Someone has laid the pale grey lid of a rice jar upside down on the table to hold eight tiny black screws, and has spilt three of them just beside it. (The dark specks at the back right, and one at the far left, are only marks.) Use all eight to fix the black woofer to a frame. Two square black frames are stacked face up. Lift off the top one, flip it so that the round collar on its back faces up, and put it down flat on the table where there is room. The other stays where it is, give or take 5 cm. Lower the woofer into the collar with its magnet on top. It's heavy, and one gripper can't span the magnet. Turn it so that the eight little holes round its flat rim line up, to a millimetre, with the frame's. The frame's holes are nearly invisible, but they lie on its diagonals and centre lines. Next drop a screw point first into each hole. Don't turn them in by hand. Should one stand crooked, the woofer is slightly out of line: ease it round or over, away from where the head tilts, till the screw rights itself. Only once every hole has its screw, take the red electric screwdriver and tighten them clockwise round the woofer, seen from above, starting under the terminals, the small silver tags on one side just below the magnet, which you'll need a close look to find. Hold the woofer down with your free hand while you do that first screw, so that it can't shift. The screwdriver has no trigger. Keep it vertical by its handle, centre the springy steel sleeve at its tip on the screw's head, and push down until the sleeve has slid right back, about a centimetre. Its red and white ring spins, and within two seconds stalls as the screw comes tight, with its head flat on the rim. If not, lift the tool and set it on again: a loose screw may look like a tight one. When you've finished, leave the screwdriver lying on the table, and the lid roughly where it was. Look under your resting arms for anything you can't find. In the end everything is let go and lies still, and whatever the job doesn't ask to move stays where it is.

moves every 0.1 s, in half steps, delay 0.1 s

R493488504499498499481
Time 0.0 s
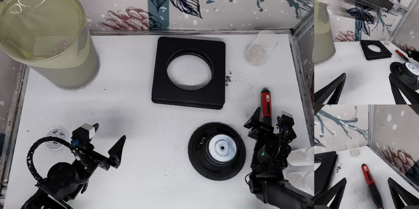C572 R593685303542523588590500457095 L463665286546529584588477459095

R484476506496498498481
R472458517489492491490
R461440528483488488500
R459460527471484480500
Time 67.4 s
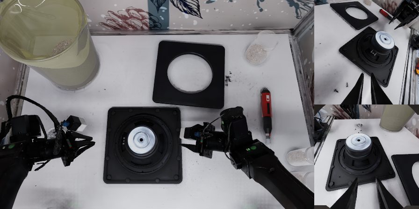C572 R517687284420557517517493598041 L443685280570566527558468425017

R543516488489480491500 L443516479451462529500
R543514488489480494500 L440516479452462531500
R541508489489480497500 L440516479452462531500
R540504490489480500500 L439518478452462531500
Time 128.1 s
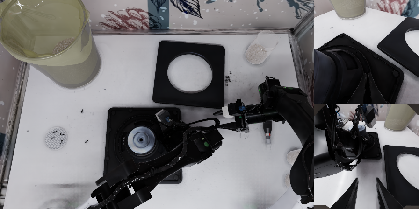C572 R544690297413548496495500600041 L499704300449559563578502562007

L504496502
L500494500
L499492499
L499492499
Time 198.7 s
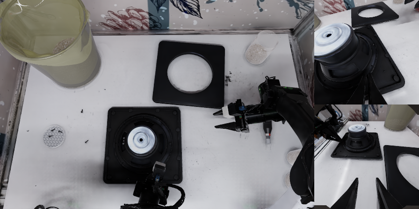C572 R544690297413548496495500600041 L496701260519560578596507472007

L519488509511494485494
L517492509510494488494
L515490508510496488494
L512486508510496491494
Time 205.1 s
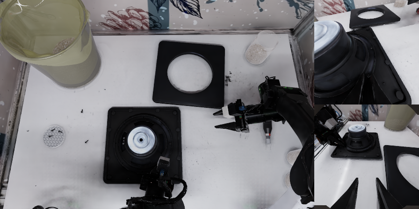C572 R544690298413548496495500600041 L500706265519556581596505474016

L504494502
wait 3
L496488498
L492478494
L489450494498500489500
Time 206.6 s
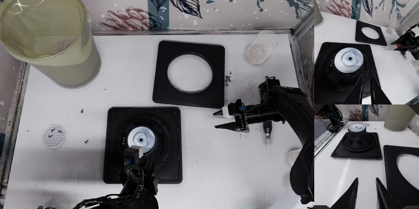C572 R544690298413548496495500600041 L490676268534554577593466484016

L418530502473484495500
L418532505473482495500
L421532505475482493500
L419536507473480495500
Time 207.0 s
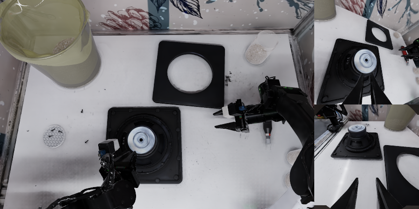C572 R544690298413548496495500600041 L476676271529560575591459498016

L421540505472478496500
L436540502473480498500
L436544502470478497500
L432544503469474496500
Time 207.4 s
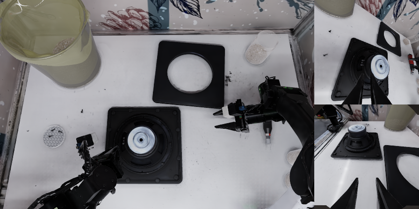C572 R544690298413548496495500600041 L463678274520567572588456516016

L449534501475480496500
L453530500476480495500
L450528502473478492500
L439526510471468492500
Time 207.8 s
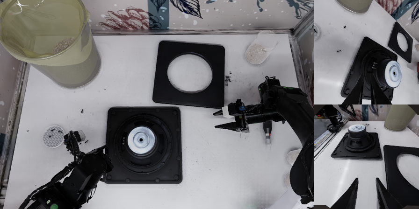C572 R544690298413548496495500600041 L451684276510576564583458537016

L437524512469466490500
L447522511468468489500
L446526509467468487500
L450524508468468486500
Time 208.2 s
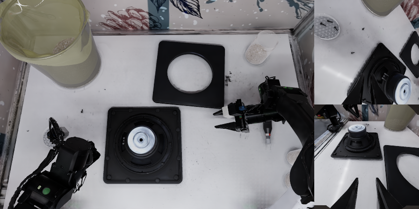C572 R544690298413548496495500600041 L439687279500585552571463560016

L452524507469468485500
L453524505468468483500
L452524507470466482500
L454524507468466480500
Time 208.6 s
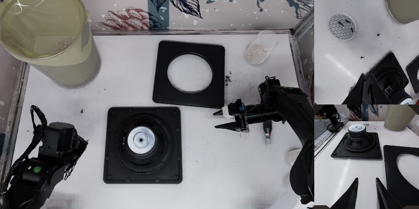C572 R544690298413548496495500600041 L429691281497592538554469579016

L454524507470466479500
L456522505471466478500
L456524505471466478500
L457524504471466475500
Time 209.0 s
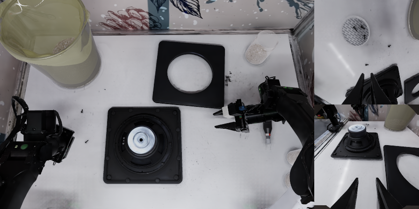C572 R544690298413548496495500600041 L419694284499597525533477591016

L457524504473466473500
L456524502474464472500
L456524502473464471500
L455526504474464469500
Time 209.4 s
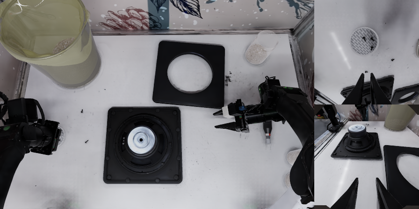C572 R544690298413548496495500600041 L409697286507599514512485598016

L457526504476464468500
L478520496483476475500
L486518497482480478500
L489516497484482480500
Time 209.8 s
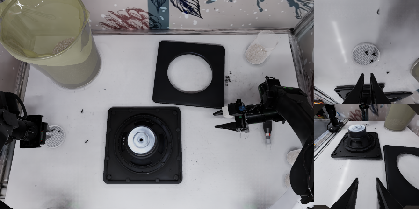C572 R544690298413548496495500600041 L401699289515599509494492600016

L484518504484482480500
L483520496485482481500
L496516493488488484500
L505518490489492485500
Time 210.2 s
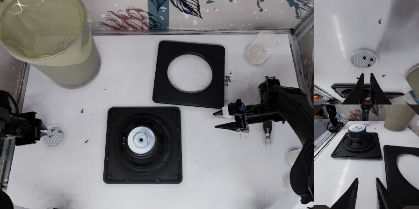C572 R544690298413548496495500600041 L396701291520598507486496599016

L508520488489494488500
L506524489489494488500
L503526489491494490500
L503526492491494490500
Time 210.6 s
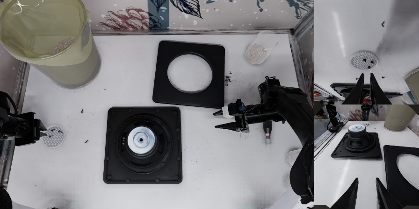C572 R544690298413548496495500600041 L396703291522597506484498599016

L502524493492496491500
L503518494493496493500
L504514496495498494500
L507510496496498496500
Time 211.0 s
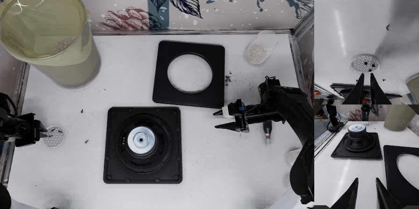C572 R544690298413548496495500600041 L395705290524597505483499598016

L507510496495498494500
L509510495495498494500
L509510495495498494500
L507508493495498494500
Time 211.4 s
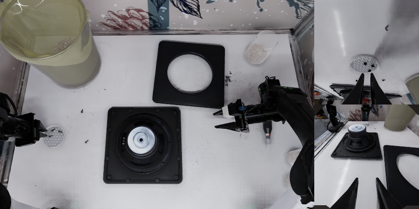C572 R544690298413548496495500600041 L395705290524597505482500598016

L506506495496498496500
L506502495
L504500496
L502500496
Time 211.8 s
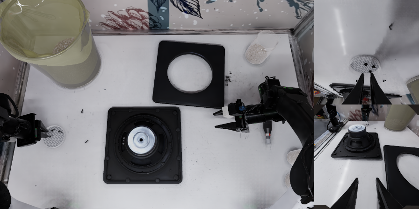C572 R544690298413548496495500600041 L396706290526597504481501598016

L502500496
hold
hold
hold
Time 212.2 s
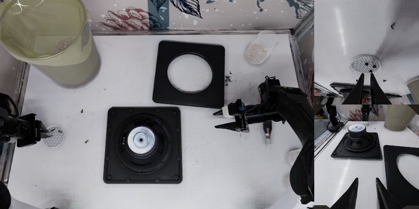C572 R544690298413548496495500600041 L396706290526597503481502598016

L497508500500494500500
L494516500500488500500
L493522498500486500500
L493528498500486500500
L496528498500490500500
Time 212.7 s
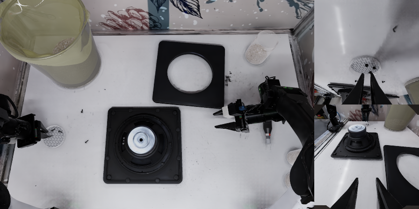C572 R544690298413548496495500600041 L395707289526597504476502597016

L496524501
L499522501
L499522501
L499524499
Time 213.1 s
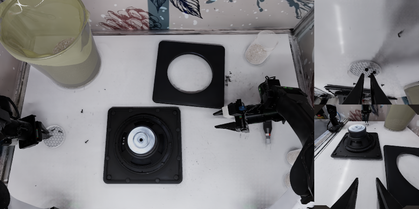C572 R544690298413548496495500600041 L395710290526597505474502596016

L499524499
L499520499
L499514499
L500510500
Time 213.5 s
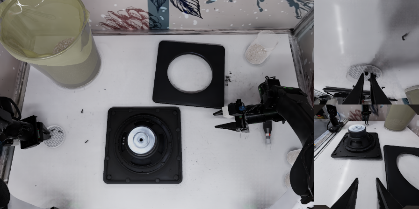C572 R544690298413548496495500600041 L395712290526597505474502596016

L500510497
L500510497
L500508497
L500506497
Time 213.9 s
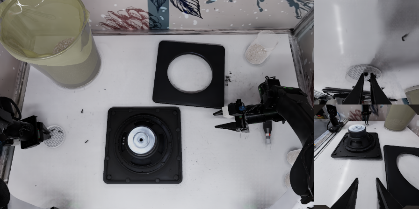C572 R544690298413548496495500600041 L395712290525597505474502596016

L500504500
hold
hold
L501502499
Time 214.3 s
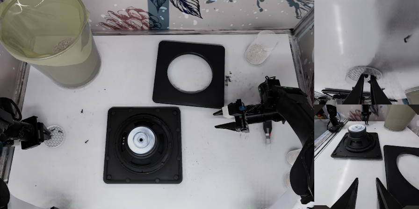C572 R544690298413548496495500600041 L395713290525597505473502596016

L501504499
hold
hold
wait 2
L500502500500500500485
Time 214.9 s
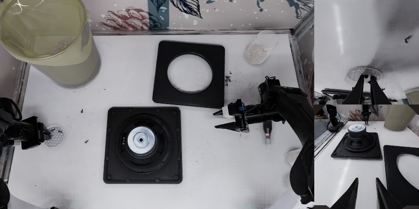C572 R544690298413548496495500600041 L395713290525597505473502596016

L500502500500500500485
L502502496497502500494
L500502494497500500494
L500502494497500500494
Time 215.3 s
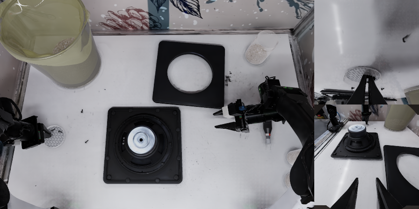C572 R544690298413548496495500600041 L395713290526596507473501596007

L500502494
L500502494
L502502496
L502502496
L502502496
L502502496
L502502496
L502502496
L502502496
L502502496
L502502496
L502502496
L502500496
L505486490
L509470483
L505456487
L499442496
L497436511509510510494
L496432522519518521494
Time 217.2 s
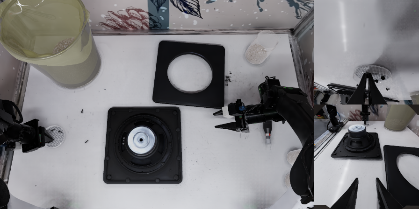C572 R544690298413548496495500600041 L397712285530595499473509596007

L512434519526528531494
L528440512527538535494
L539450504528542537494
L536456510532542538494
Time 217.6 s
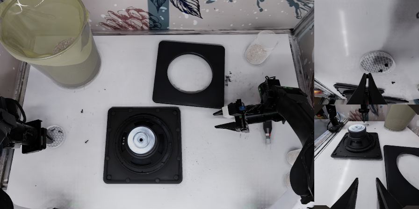C572 R544690298413548496495500600041 L402706283521598499485504599007

L533458513535542538494
L532456517538542538494
L530456521541542536494
L530458521543542534494
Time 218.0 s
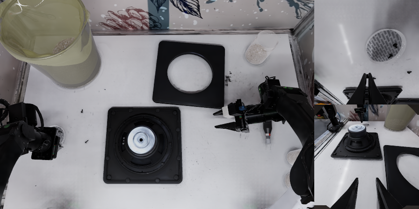C572 R544690298413548496495500600041 L412703278506600504510495599007

L532458522544542533494
L536458524545542532494
L537458526548542529494
L539456527549542526494
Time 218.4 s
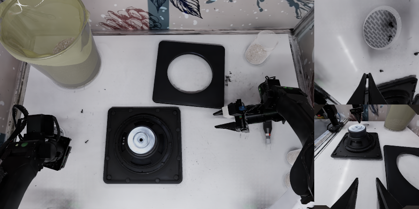C572 R544690298413548496495500600041 L419702273497599515533487593007

L539456527550542525494
L540456528550542522494
L543456529553540519494
L546454529553540516494
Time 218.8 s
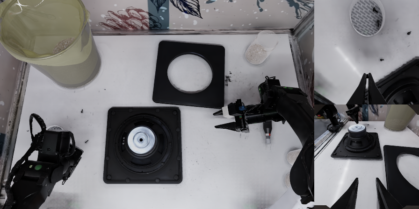C572 R544690298413548496495500600041 L425701270492596527553481583007

L550452527553540513494
L553452528553540511494
L554452526555540506494
L556450525555538504494
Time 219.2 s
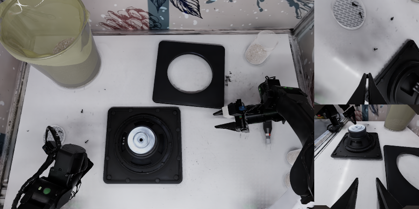C572 R544690298413548496495500600041 L433701267494590542572474565007

L560448524555540504494
L566446524555540501494
L570446520554540499494
L571446518551538496494
